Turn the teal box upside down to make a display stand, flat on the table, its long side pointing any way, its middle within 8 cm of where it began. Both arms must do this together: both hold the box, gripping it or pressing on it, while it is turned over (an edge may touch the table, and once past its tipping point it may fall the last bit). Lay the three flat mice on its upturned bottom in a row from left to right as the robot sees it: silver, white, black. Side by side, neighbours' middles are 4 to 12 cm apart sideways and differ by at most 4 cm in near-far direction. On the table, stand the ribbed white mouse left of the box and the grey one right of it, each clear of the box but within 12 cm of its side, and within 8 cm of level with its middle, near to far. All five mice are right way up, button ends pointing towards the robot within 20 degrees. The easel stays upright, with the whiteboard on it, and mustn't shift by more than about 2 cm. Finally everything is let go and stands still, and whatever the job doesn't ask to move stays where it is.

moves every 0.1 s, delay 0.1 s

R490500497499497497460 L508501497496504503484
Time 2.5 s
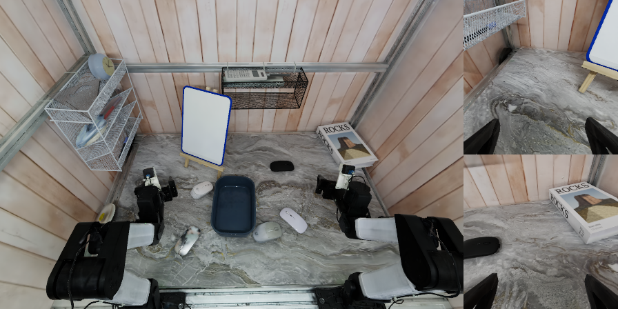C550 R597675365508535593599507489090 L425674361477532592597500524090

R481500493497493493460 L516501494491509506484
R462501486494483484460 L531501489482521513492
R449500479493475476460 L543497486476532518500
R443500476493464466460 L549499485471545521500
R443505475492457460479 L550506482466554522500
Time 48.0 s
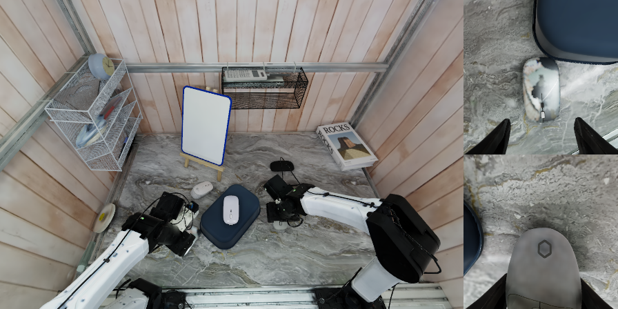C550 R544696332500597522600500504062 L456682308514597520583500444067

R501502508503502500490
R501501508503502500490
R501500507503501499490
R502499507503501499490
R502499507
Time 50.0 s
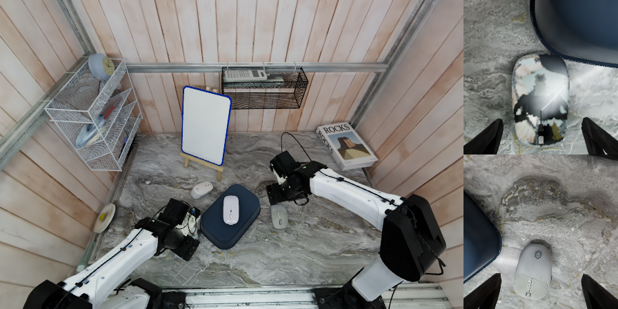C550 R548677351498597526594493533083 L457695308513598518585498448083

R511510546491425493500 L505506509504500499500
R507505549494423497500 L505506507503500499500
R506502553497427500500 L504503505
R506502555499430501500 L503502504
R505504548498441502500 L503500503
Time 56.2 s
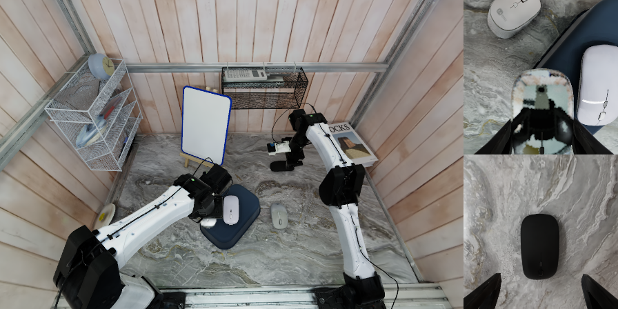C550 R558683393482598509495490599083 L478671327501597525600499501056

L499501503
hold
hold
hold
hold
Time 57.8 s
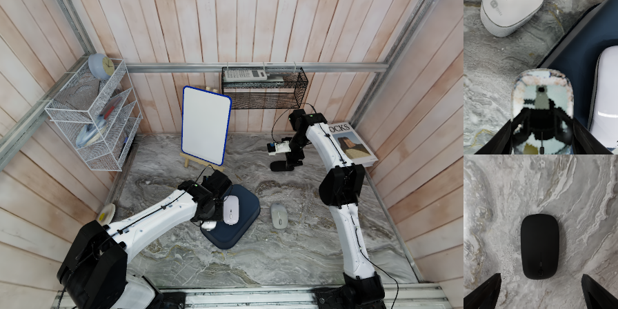C550 R558683393482598509495490599083 L478679328500597525600500502056

L500503499
L500502499
L500502499
L500502499
L500502499
L499501499
L499501499
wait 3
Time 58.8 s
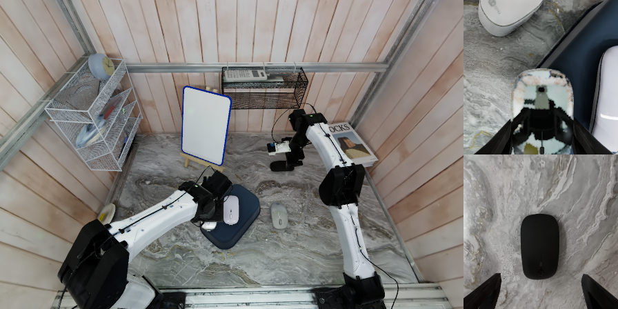C550 R558683393482598509495490599083 L478680327500597525600500502056

hold
R500506500499500500500 L500490499500501500514
R499511501498500499500 L500481498500501500512
R499518502 L499462498499494497509
R499524503 L499444500498487494500
R500530502497500499500 L492454511495468488500
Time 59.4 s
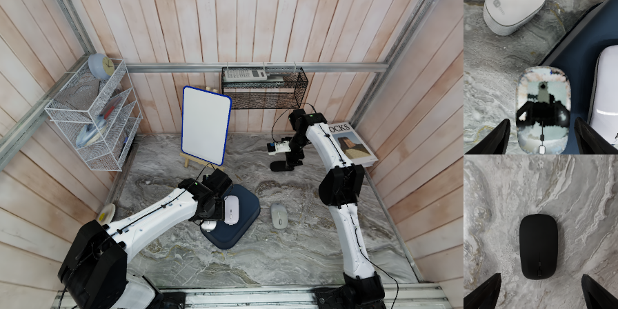C550 R558684393482598509495490599083 L478673328499597525600499506067

R499532503 L484474517491453482500
R498527505 L476500522486441480500
R498527505 L479515525483438478500
R499522505 L487518529484437477500
R499520505 L491515533486436476500
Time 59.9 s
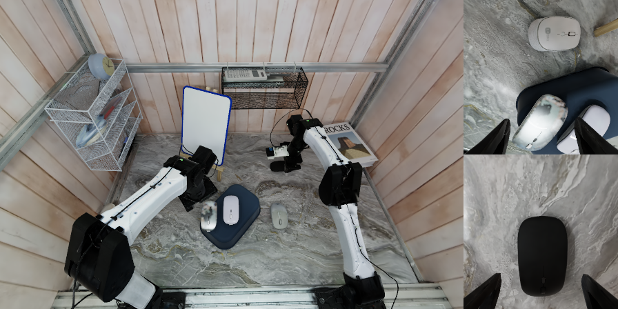C550 R558692394482598507495492600083 L468672340505599514566486574067

R499518503 L494513539489436476500
R499516502 L495514542489437476500
R499513503 L497515542490445479500
R498509504 L498515540491453481500
R499509503 L502511532494465485500
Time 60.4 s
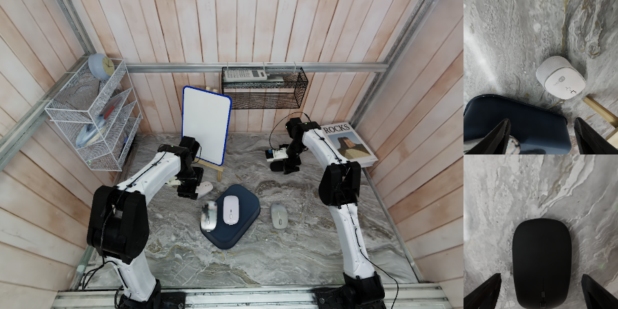C550 R558695394482598507495492600083 L463680355516598511503489599067

R499509501 L503507525496474487500
R499509501 L505501515497484491500
R499508500 L505497509498491493500
R499506501 L504496505499495494500
R499506501 L503496502499497495500
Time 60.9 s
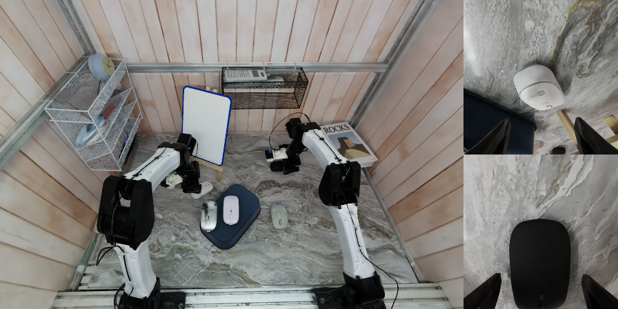C550 R558695394482598508495491599083 L464683361521597513482491598067

R499506500 L503496501499498496500
R499506499 L502497500498499496500
R499506499 L502497500499499497500
R499505499
R500504499 L500501498
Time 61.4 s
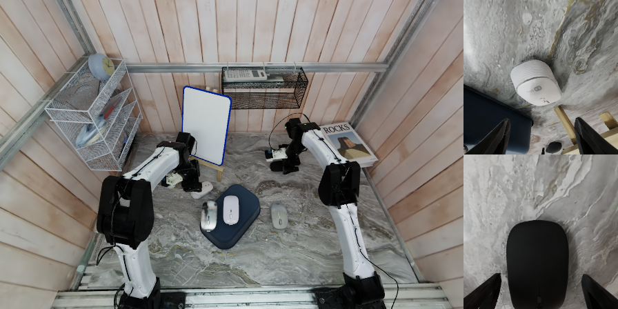C550 R557697394483598507495492600083 L464682362524596513480492598067

R500502499 L500501498
hold
R500497500
R500498500
R500498500
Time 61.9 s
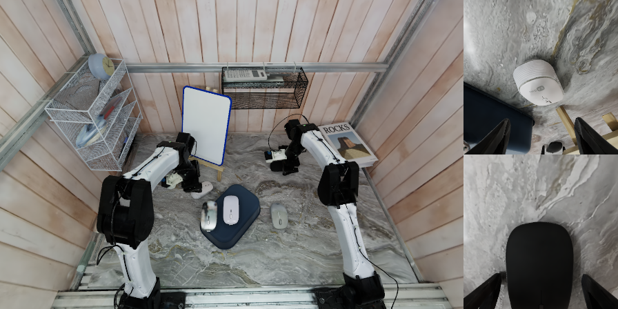C550 R557698394483598507495492600083 L464682361524596512480493598067

R500498500
R500497500
R500498500
R501498500
R500498500
R500498500500499500464
R500498500500500500464
R501498500500500500482
R500498500500499500492
R500498500500499500492
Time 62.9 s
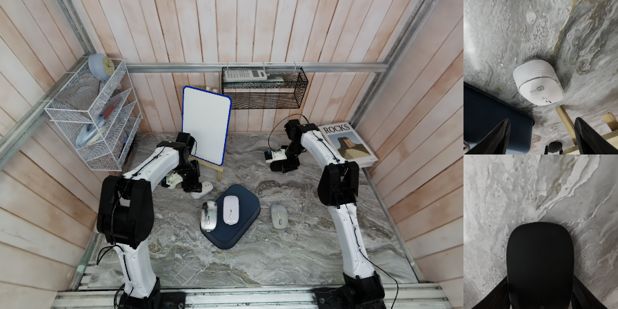C550 R557698394483598507495492600055 L464682361524596512480493598067

R500498501500500500492
R500487501
R500478501501500500490
R496465489504510502490
R493457477506520503490
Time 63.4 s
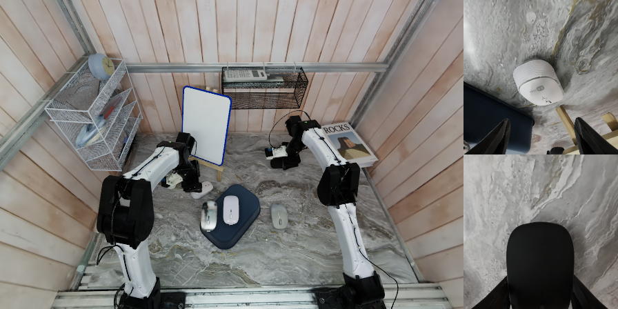C550 R558692392483598507499493600055 L464682361524596512480493598067

R479455458507534505490
R463444463516544507490
R451447463514551507490
R447457463508555508490
R449467463501559507490
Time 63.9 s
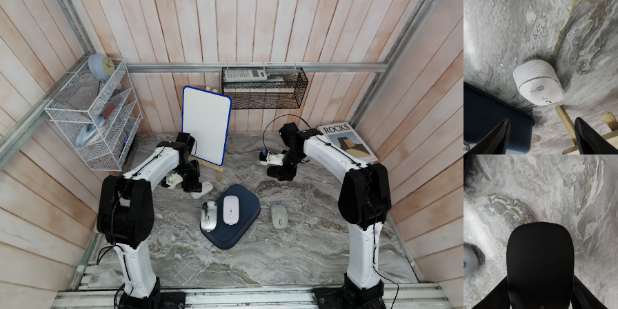C550 R544678370487598516539490592055 L464682361524596512480493598067

R454473457496561506490
R458473450495562505490
R459469445495562504490
R464468451498560504490
R468470459501558505490
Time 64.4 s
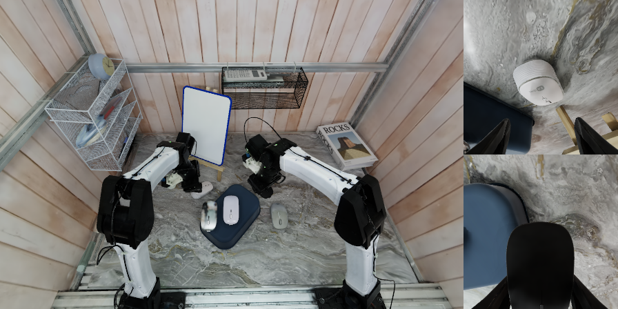C550 R521672348495599514586497550055 L464682361524596512480493598067

R482483474503550504490
R492494485503542503490
R501499498504531503490
R504502504505521502490
R505502505505513501490
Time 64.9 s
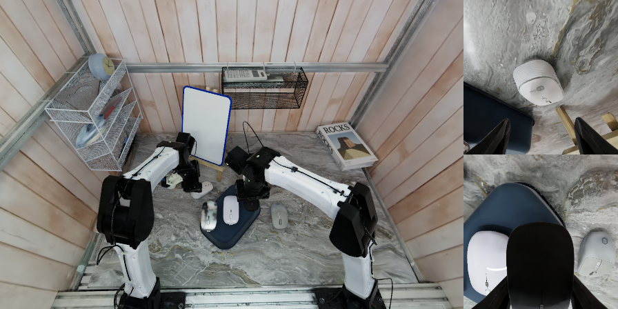C550 R515672339500599513600499507055 L464682361524596512480493598067

R503498506505507501490
R502494508506505502490
R502494507505503502490
R502494507505502501490
R502494506505502501490
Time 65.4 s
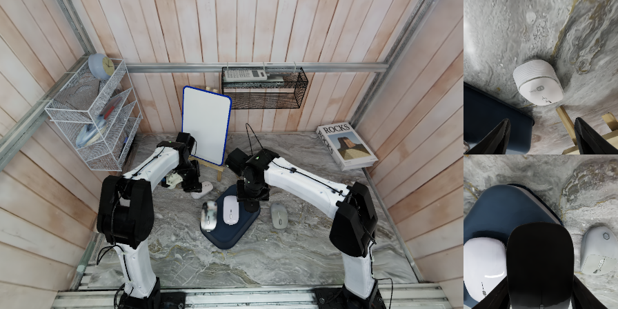C550 R516673340501599514600499503055 L464682361524596512480493598067

R501494505505501501490
R501494504504501501490
R500494503503501501490
R500496502
hold
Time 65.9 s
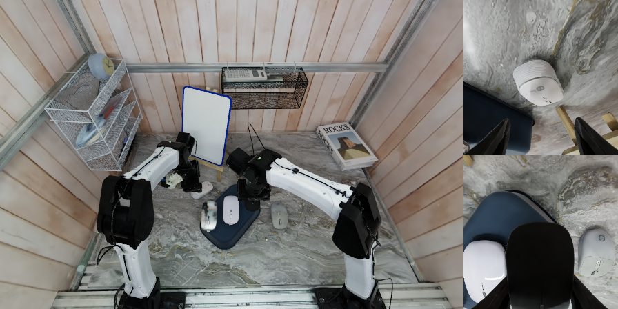C550 R516671341501598518600499501055 L464682361524596512480493598067

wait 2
R499506497499499500490
R498513494
R498517495
R497517496498499501490
R495513498
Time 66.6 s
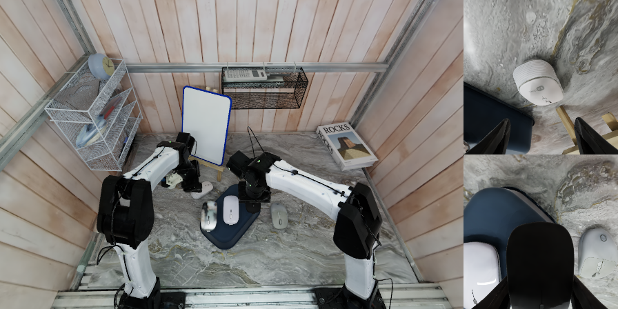C550 R517675339502599517600498501055 L464682361524596512480493598067

R495512499
R495511498
R496510498
R496508498
R497508497
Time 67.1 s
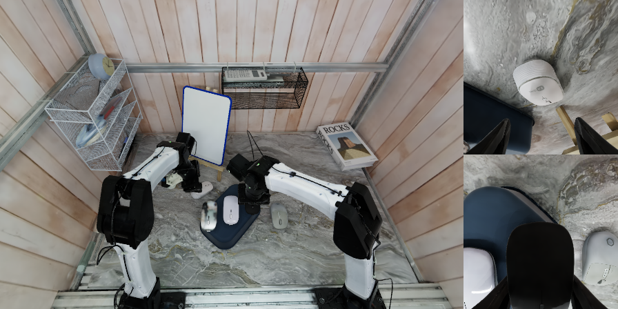C550 R517678340501598518600499501055 L464682361524596512480493598067

R497507497
R497506497
R497505497
R497505497
R498505496
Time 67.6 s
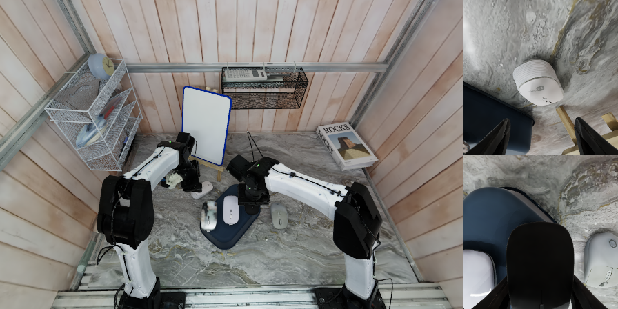C550 R516678340500598518600499501055 L464682361524596512480493598067

R498505496
R498505497
R498504497
R499504498
R499504498
R500504499
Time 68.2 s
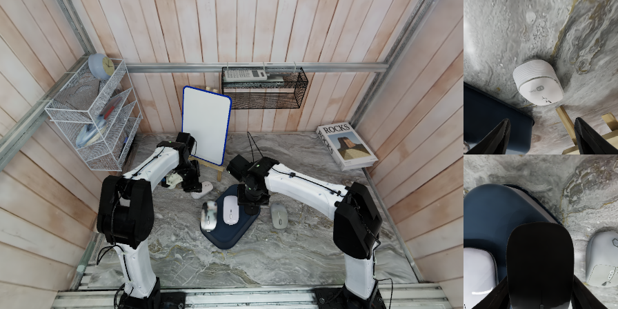C550 R516679339499599517600501501055 L464682361524596512480493598067

R500504499
R500503499
R500503500
R500503500
R500503500
R500502500
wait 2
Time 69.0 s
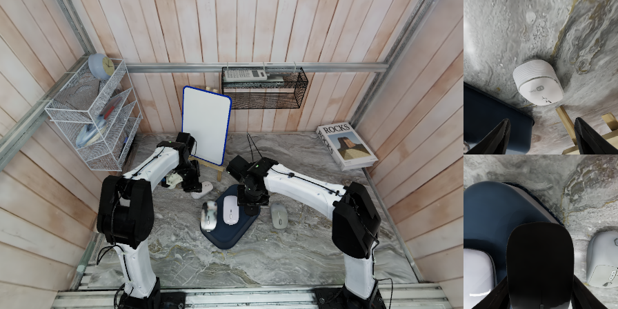C550 R516680339500599516600500502055 L464682361524596512480493598067

hold
hold
R500489500501500500514 L502509501497499499516
R500478499501500500512 L503517502494499499516
R505455499501504501509 L504527502494499499509
R511435498501507501500 L505533500494498499500
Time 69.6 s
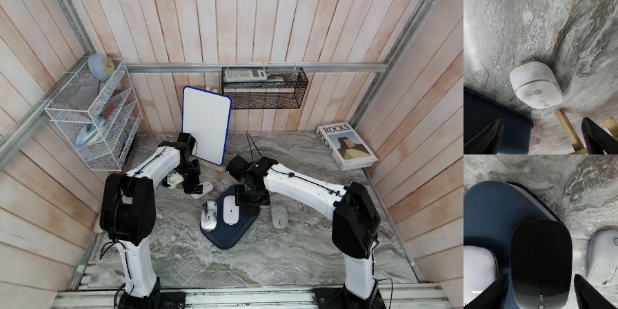C550 R515674340499599517600501502067 L465688363524597509480496598083

R541443500500517501500 L505528499496498498500
R570459501498525501500 L505525498497499498500
R595477502497532501500 L505521495
R600486505497535502500 L504518494
R591490505499531503500 L504514494
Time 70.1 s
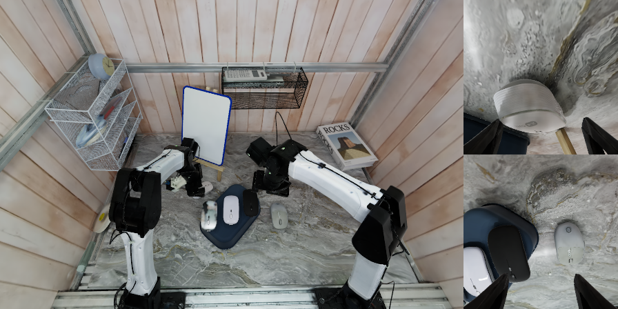C550 R539663342503599515596501474067 L465695364525597508479498598083

R583491505500527504500 L504512494
R572492505501521504500 L503510493
R563492506502516504500 L503509492
R545492504503509503500 L503508492
R533493502503504503500 L503508492
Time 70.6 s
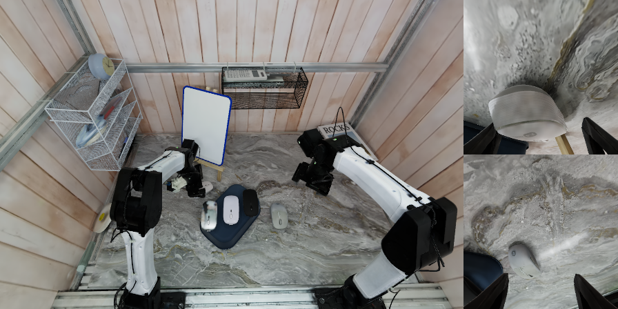C550 R571663346505599512583502444067 L466696365525596508479497598083

R517492500503501502500 L503508491
R507492499503499502500 L502507492
R501492498503499502500 L501504495
R501492498503500502500 L501501498
R501492497503500502500
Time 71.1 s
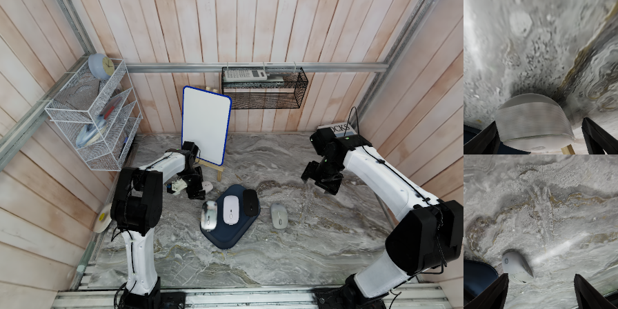C550 R573663346504599512583503445067 L466698363525597506478500598083

R502492497503500502500
R501492498
R501496499
hold
hold
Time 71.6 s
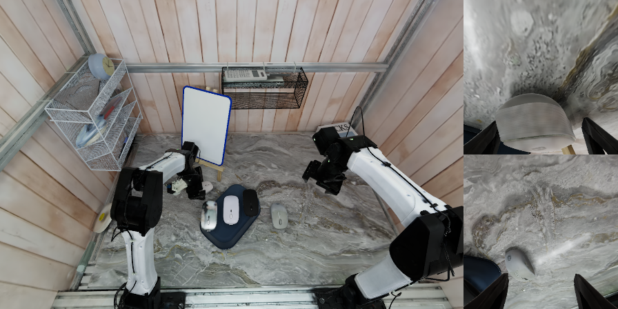C550 R573661345503599515583506445067 L466698363525597506478500597083

hold
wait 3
L500499499500500501464
L501499499500500501464
L500499500501500501481
L499499501501500500489
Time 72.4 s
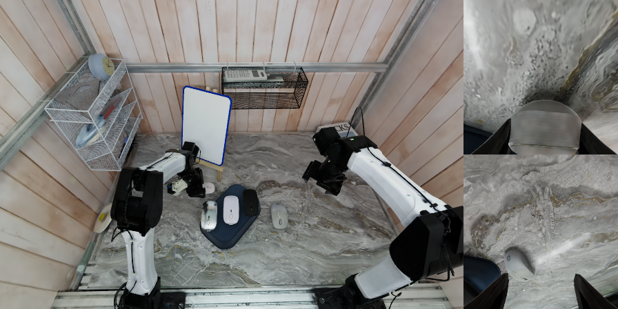C550 R574661345503599514583506445067 L466698362525597505478500598059

L499498502501499500489
L499497503501499500489
L499497503
L499497503
L496486503
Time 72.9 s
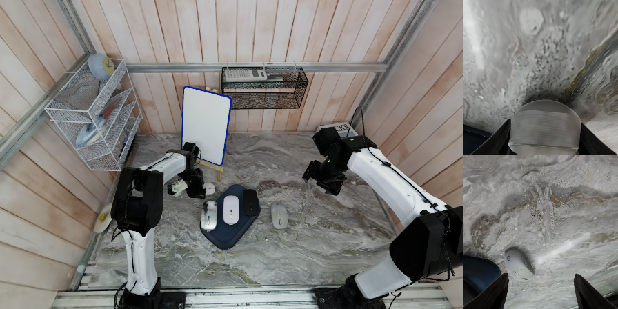C550 R574661345503599514583506445067 L466699362525597505478501597059

L494475502
L485460499503514503490
L475447496505529505490
L467453484506548507490
L463466470505562509490
L467485454502572510490
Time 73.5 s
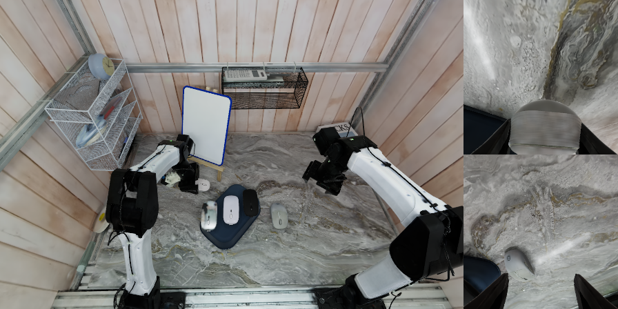C550 R574661345503599514583506445067 L457686359520598500519496598059

L472496448499577509490
L478501443497579506490
L482499446496580503490
L488499452496574500490
L493500459496568498490
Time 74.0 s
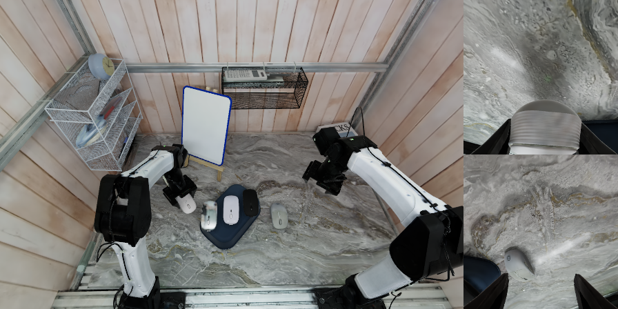C550 R574661345503599514583506445067 L451689339508598481588502548059

L498504470496555497490
L499508479496544497490
L498507489498530498490
L497508494499520499490
L498506498500512499490
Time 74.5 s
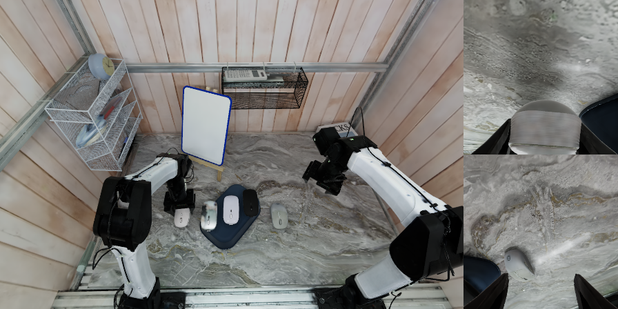C550 R574661345503599514583506445067 L451692333502597475600500509059

L499504499500508500490
L499503498499506500490
L499502498499504501490
L499502497499504501490
L499502497499503501490
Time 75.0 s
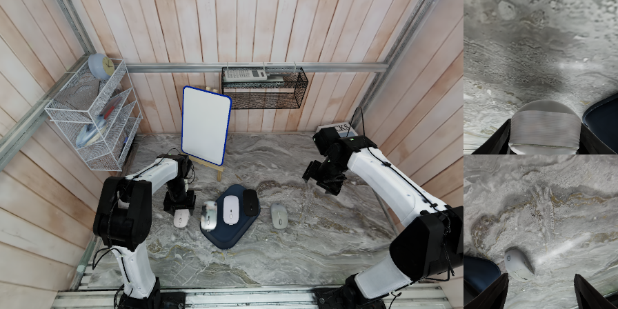C550 R574661345503599514583506445067 L451692333502597475600499504059

L499502497499503501490
L499502498
L499501499
hold
hold
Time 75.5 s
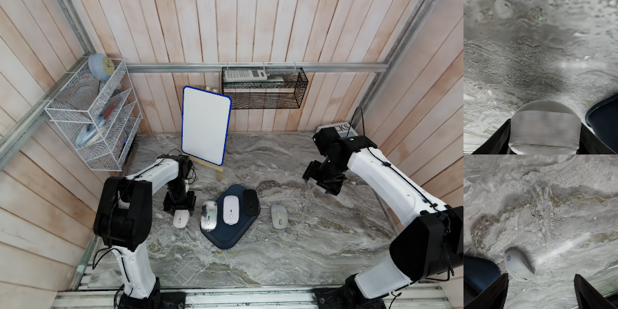C550 R574661345503599514583506445067 L451693333501597475600500502059

L500503499499507500490
L500505499499514500490
L500507500499515500490
L499508500500514500490
L499508501500509500490
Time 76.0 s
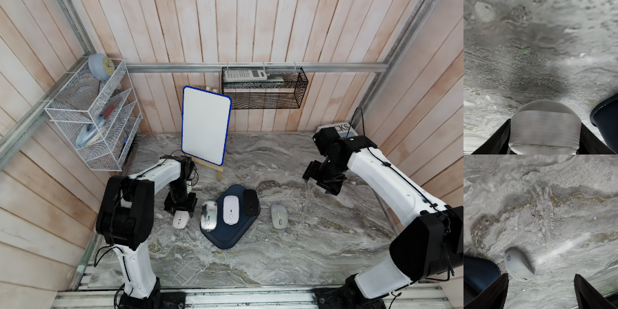C550 R574661345503599514583506445067 L451694332497597474599500489059

L499508501501505500490
L500507502
L500506502
L500503503
L500502502
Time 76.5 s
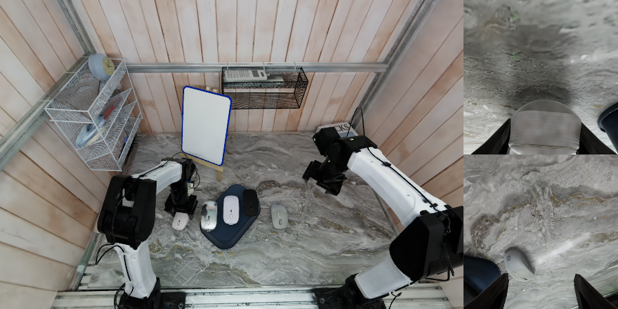C550 R574661345503599514583506445067 L450696332496597474599500485059

L500501502
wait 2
L500501501500492500490
L500501501500485500490
L501501501500478499490
L502501500500474499490
L501501500500478498490
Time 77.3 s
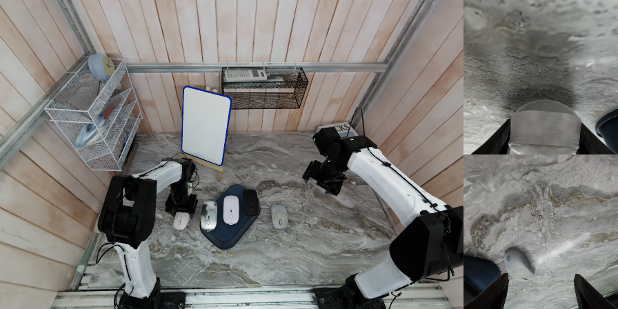C550 R574661345503599514583506445067 L450697332498597475600501497059

L501500500499485498490
L502499501500490498490
L502499501500493498490
L501499501500495498490
L501499501500495498490
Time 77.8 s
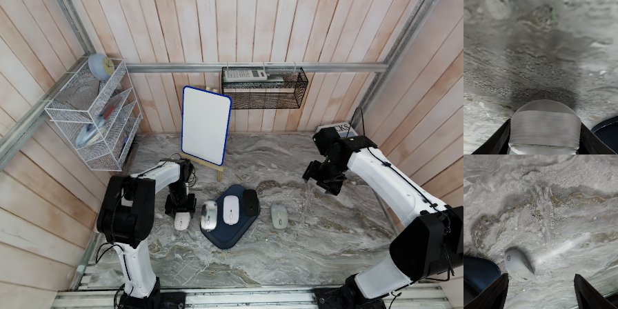C550 R574661345503599514583506445067 L451697332501597474600501507059

L501499501500496499490
hold
hold
hold
hold
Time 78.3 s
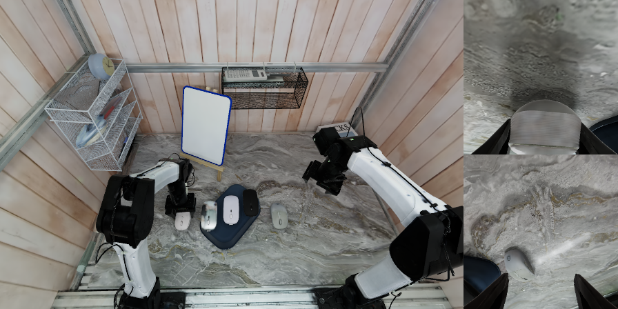C550 R574661345503599514583506445067 L451697332503597474599500511059

hold
L500490501500501500518
L499481502500501500518
L497460503502499500513
L495443504503498500500
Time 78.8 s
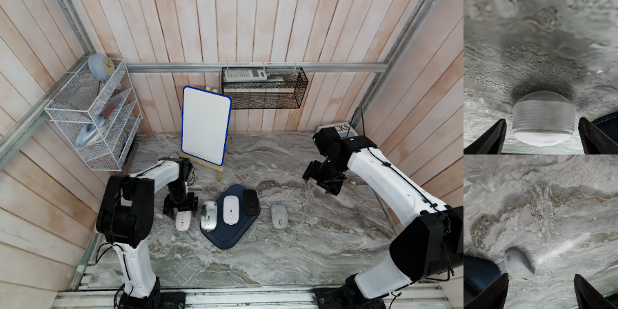C550 R574661345503599514583506445067 L451693334503597474599500511076

L474439495509491502500
L455443486515484504500
L446457477514483505500
L448470477512485506500
L462483485507492506500
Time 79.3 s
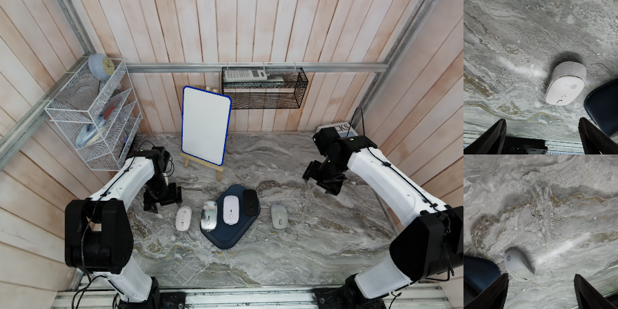C550 R574661345503599514583506445067 L436675330505599491595498530076

L471489489505496505500
L483493495503500505500
L490495496502502504500
L495495498502503503500
L496495498502503503500
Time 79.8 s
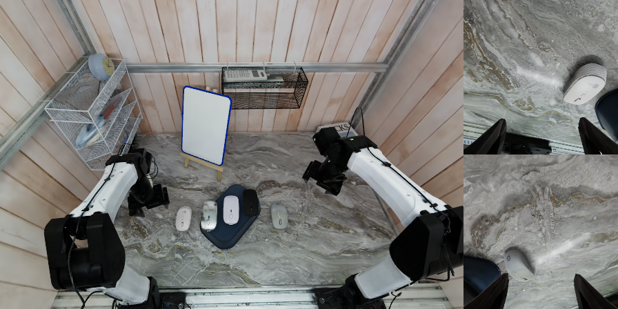C550 R574661345503599514583506445067 L430674328503600493593499536076

L496495498502503503500
L496495498502503503500
L497496498502503502500
L498498498
hold
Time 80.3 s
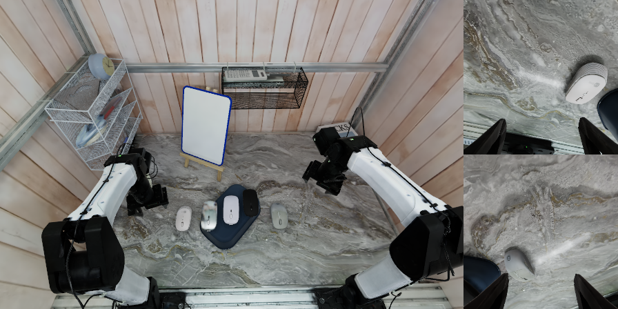C550 R574661345503599514583506445067 L429672328501600495594500534076

hold
hold
hold
hold
hold
